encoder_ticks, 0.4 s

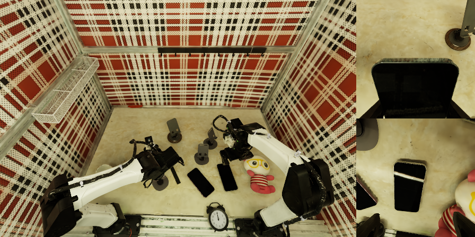R joints 17 91 70 -68 0 0, 267 -222 119, 0 1 -100, 29 -96 -1, 88. L joints -54 76 54 -52 -42 -67, 247 163 163, 65 23 -72, 34 -94 0, 71. Camera -101 31 841, 66 3 -75, 3 -100 -1
2239,3089,2842,1277,2045,2047,88,1436,2909,2665,1457,1574,1288,71

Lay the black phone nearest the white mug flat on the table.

2239,3089,2842,1277,2045,2047,89,1436,2909,2667,1454,1566,1282,58
